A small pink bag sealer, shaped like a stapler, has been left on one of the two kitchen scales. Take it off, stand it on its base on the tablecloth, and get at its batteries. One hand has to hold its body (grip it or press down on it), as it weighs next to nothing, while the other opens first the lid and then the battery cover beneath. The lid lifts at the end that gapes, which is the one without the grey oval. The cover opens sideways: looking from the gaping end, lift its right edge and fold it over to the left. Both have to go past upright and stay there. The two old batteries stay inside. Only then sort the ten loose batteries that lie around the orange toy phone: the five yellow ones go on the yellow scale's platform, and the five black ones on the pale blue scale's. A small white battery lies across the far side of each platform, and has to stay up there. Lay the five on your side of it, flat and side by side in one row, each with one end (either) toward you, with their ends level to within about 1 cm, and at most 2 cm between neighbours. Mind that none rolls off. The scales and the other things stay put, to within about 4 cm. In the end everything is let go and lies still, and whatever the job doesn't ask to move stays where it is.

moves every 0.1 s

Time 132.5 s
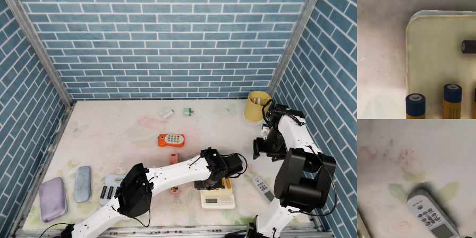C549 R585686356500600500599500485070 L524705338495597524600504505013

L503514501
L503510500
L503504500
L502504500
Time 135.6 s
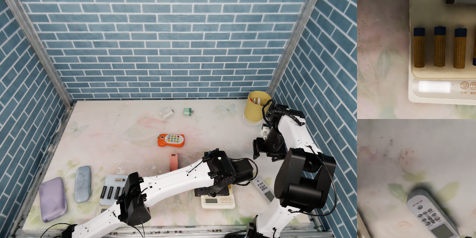C549 R585686356500600500599500485070 L525688326496597523600503505069

L502498503
L502497502
L502497501
L501497501
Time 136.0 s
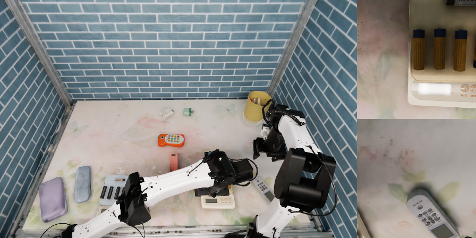C549 R585686356500600500599500485070 L525689326496597524600503505069

L501495501
L501495500
L500495500
L500495500
L500495500
L500495500
L500495500
L500495500
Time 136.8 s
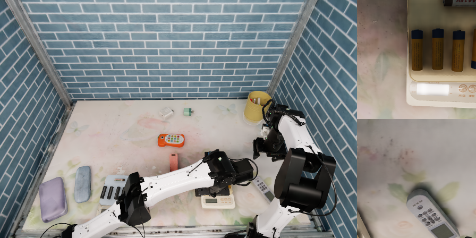C549 R585686356500600500599500485070 L526689326497597524600502505069

L500496500
L499497500
L498499500
hold
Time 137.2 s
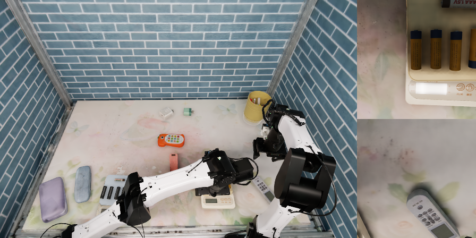C549 R585686356500600500599500485070 L526688326498597525600501505069

hold
L499502500
L499503499
L499503499
L499503499
L499503499
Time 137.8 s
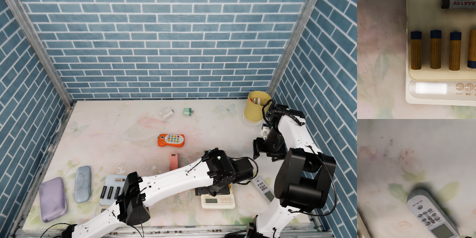C549 R585686356500600500599500485070 L526687326498597525600501505069

L499503499
L500502500
hold
L502498500
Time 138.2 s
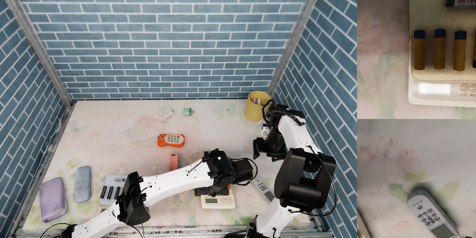C549 R585686356500600500599500485070 L525688326496597524600503505069

L502498500
L502498500
L502498500
L502498500
L502498500
L502499500
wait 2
